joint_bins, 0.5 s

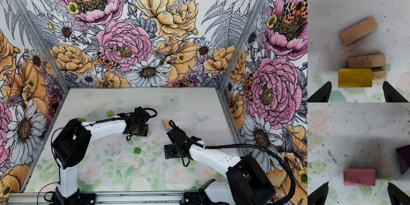R joints 33 74 35 -32 7 26, 224 -184 50, 34 7 -94, 12 -99 -3, 93. L joints -43 114 78 -33 -13 -33, 353 25 56, 42 -8 -91, -13 -99 2, 82. Camera -139 -58 884, 65 -1 -76, -1 -100 0

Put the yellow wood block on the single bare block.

128 128 128 128 128 128 255 128 133 127 131 127 127 225
